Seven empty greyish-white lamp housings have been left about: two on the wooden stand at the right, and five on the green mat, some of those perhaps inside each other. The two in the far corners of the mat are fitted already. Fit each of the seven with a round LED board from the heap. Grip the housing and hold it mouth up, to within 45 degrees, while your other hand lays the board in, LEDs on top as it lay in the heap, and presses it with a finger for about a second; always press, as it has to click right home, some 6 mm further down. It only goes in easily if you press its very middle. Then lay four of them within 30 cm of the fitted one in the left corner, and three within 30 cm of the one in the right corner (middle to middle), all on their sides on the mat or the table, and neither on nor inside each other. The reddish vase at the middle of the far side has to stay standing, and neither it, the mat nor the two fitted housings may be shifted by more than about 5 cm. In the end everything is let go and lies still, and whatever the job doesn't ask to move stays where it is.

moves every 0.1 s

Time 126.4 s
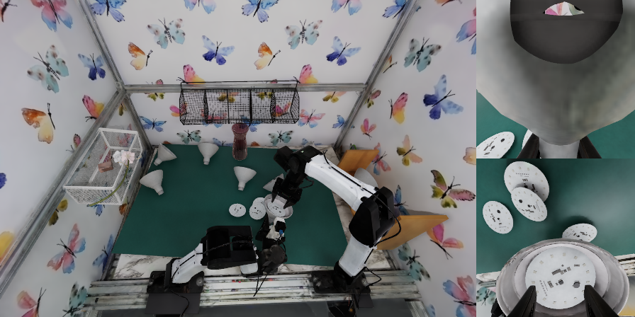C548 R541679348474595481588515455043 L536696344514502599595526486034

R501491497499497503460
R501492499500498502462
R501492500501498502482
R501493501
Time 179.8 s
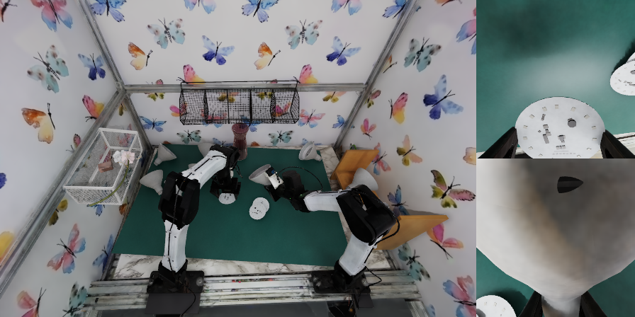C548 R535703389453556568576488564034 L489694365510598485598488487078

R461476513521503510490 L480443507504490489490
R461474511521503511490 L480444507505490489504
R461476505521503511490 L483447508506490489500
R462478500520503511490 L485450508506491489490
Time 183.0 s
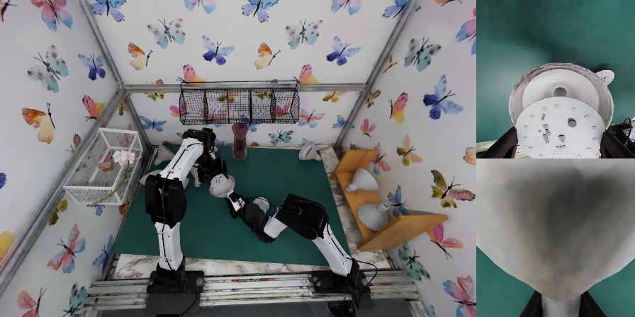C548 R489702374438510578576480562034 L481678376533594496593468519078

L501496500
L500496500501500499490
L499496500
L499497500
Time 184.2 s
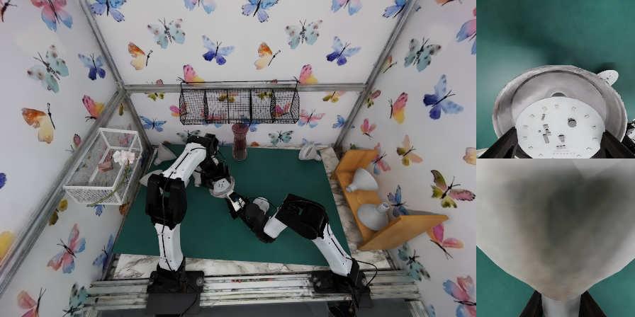C548 R489703374438511578576480562034 L484684374535593494592467518078

R500498500 L505510501
L503506501
L502504501501500500504
L502502500
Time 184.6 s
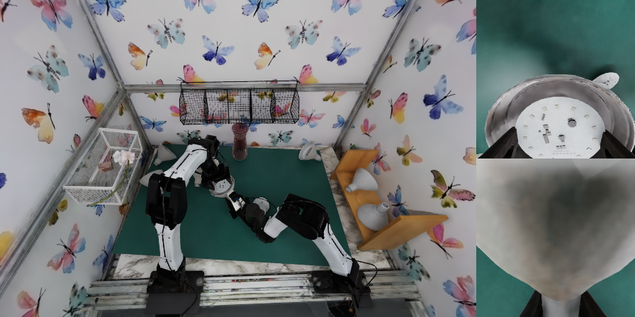C548 R489702374438511578576480562034 L485686375535593495592466518078

L502502499500500500490
L502501499500500500514
L501501499500500500509
L501501499499500500506
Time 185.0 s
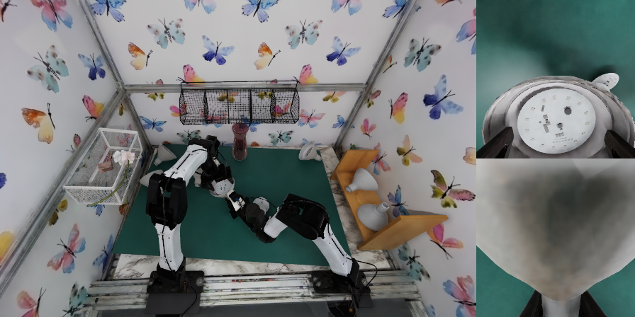C548 R489702374438511578576480562034 L485686375535593495592466518088

hold
hold
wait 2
L498497500
L496493501
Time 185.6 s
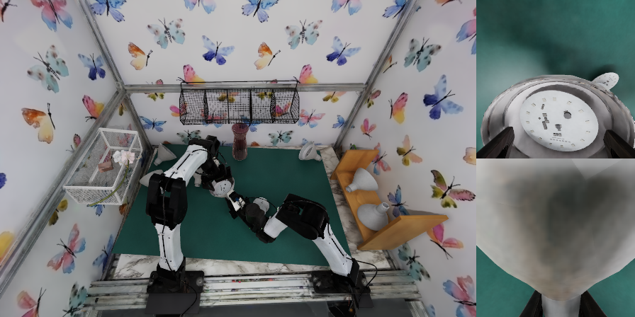C548 R489702374438511578576480562034 L485686374536593495592466518087

L494488502496501499500
L493485504493502498500
L494491503493503498460
L493504498492502500460
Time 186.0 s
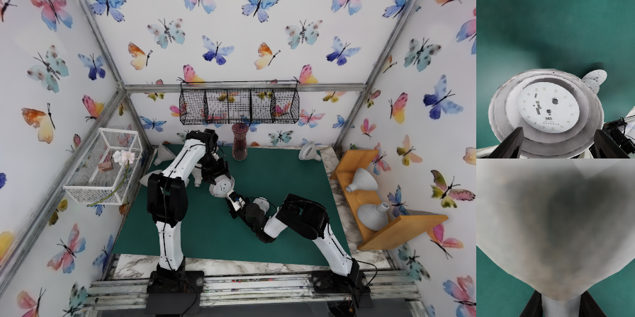C548 R489702374438511578576480562034 L485679377538592494591463517059

L494512493492502501460
L496511496494501501460
L496510498495501501461
L497510499496501501482
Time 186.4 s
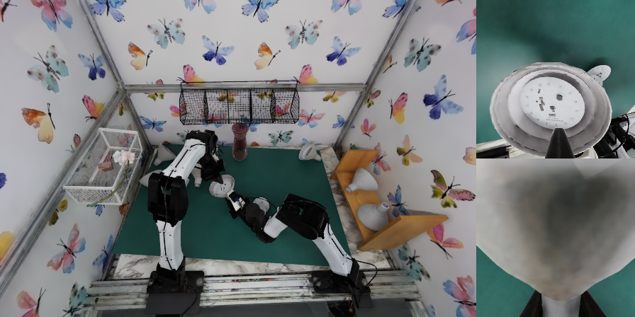C548 R489702374438511578576480562034 L485680375538592490592464518000

L497509500497500500500
L498505501
L498501501
L501504500
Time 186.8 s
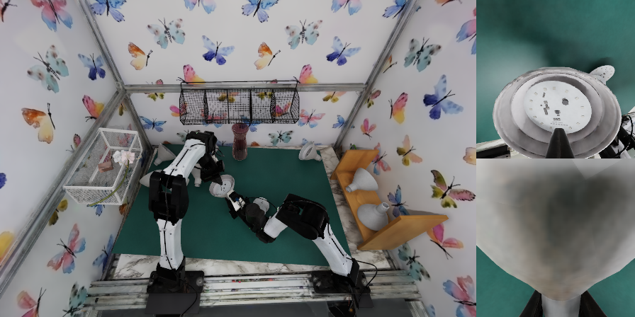C548 R489702374438511578576480562034 L484682375538592489592465518000

L503507499
L504509499
L505511499
L506510501
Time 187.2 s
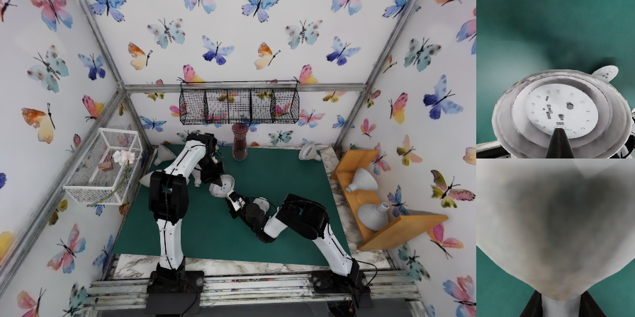C548 R489702374438511578576480562034 L484684374537592487592465519000

L506509501
L506506501
L506503501
L506501501
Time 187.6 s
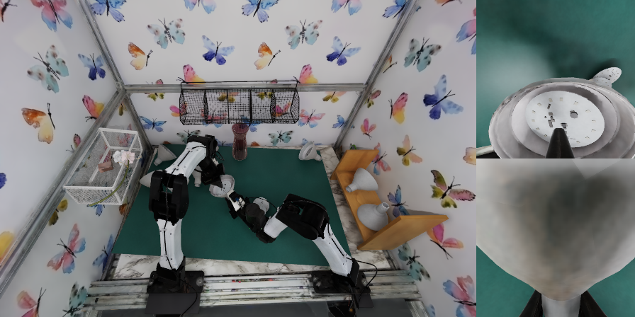C548 R489702374438511578576480562034 L484687374537592487592465519000

L505499501
L505499500
L505499500
L504499500
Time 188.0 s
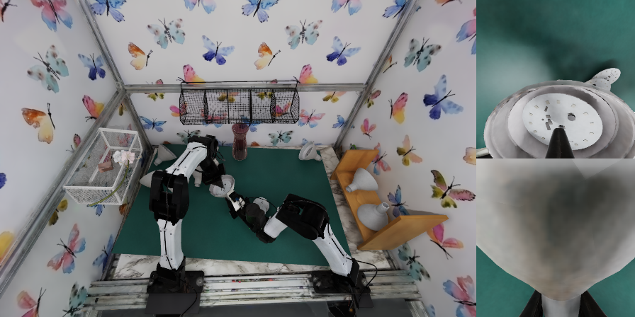C548 R489702374438511578576480562034 L485687375537592488592465519000

L502498500
L500498501
L500497500
L500497500
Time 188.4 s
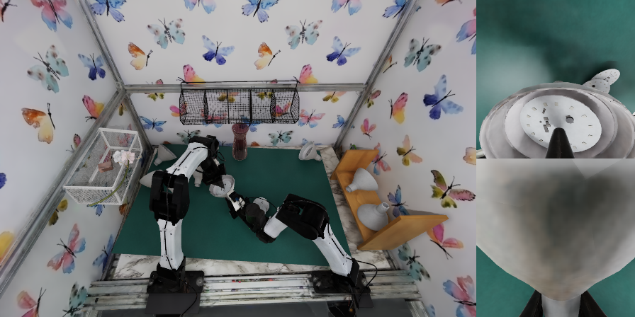C548 R489702374438511578576480562034 L485687375538592488592465519000

L500497500
L499497500
L500498499
L501500498
L501501498
L502502499
L503502500
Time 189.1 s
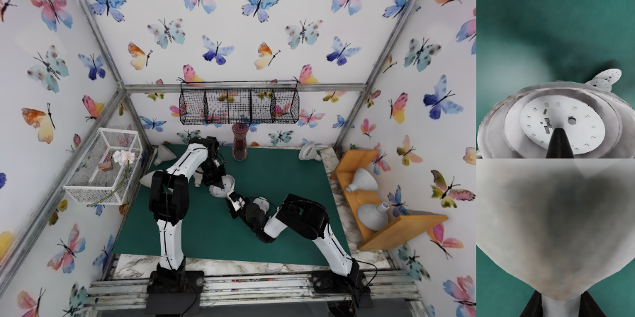C548 R489702374438511578576480562034 L485688374538592488592465519000

L503503500
R499496500501500501490 L503503500500501500500
R498492500502500503490 L502503499
R496484501504499505490 L502504499
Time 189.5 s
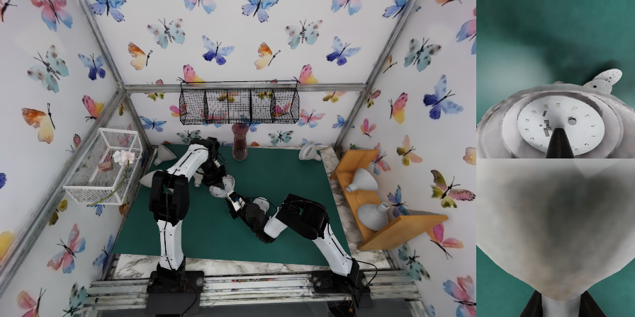C548 R489702373438511578576480562034 L486689374538592488592465519000

R495477501505499507490 L502506498498501501500
R495477502505499507490 L502506498
R494474501505499508490 L501506497
R494470502506499509490 L501507497
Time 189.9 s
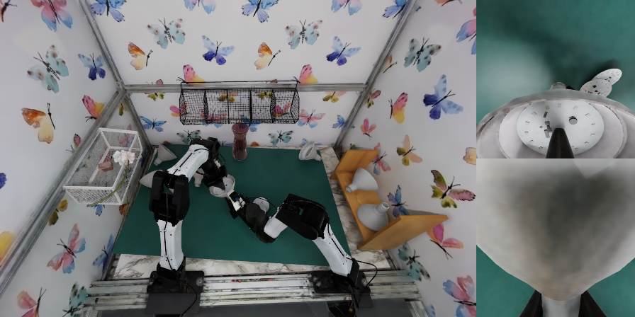C548 R489701373438509578576481562034 L486689374538592488592465519000

R493466502507499510490 L501508497497501501500
R492464502507499510490 L501509496497501502500
R492462502507499511490 L501509496497501502500
R492459502508499512490 L501510496497501502500
R491456502509498512490 L502510495496501502500
R491454501509498513490 L502511495496501502500
R491452501509498514490 L502511495496501502500
R491452501509498513490 L502511495496501502500
R491452501509498513490 L502511495496502502500
R491452501509498513490 L502511495496502502500
R491453501509498513490 L502511495496502502500
R491452501509498514490 L501511495496501501500
R491453501509498513490 L501511495496501501500
R491454502509498513490 L501511495496501501500
R491454502509498513490 L501511495496501501500
R492455501509498513490 L501511495496501501500
R492456501509498513490 L502511495496501501500
R492456501509498513490 L502511495496501501500
R492456501509498513490 L502511495496501501500
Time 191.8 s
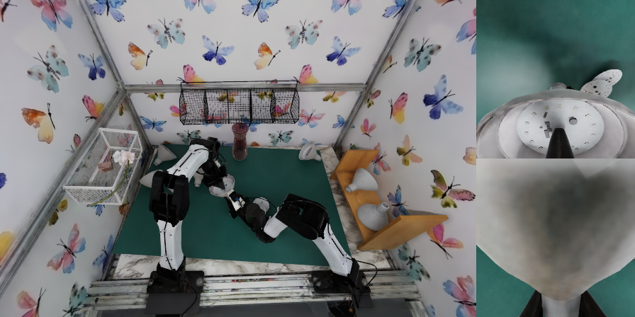C548 R489701374438509578576481562034 L486689374537592489592465519000

R493457501509498512490 L502511494495501501500
R493458501508498512490 L502513494495501501500
R493458500508498512490 L503513494495501501500
R493458500508498512490 L503513494495501501500
R496472501506499508490 L501507498497501500500
R498485501503500505490 L500500501499500499500
R501497501501500501490
R504510500498501497490
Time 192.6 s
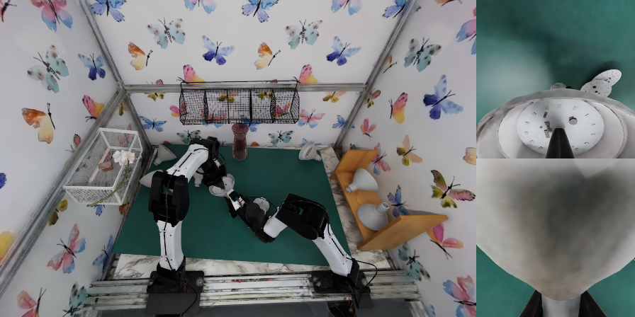C548 R489701374438509578576481562034 L486688374537592489592465518000

R504511500498501497490 L498498498498500500500
R504510500498501497490 L496493495496501500500
R504511500498501497490 L493485495496501501500
R504514499498501496490 L490478495496502501500
R509527499494501492490 L487473499499503500514
